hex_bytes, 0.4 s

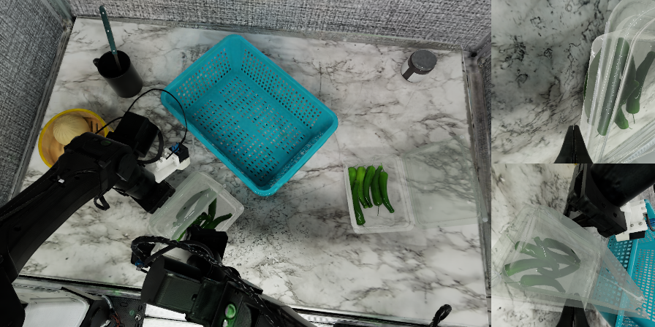R -99 621 49, -30 72 62, 25 -57 78, 0. L -184 704 124, 26 95 -15, 74 -30 -60, 0. Camera 756, 0 96 29, 100 0 0

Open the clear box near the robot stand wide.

81F86F85C761898B15FFF7FE804800800800800FFF
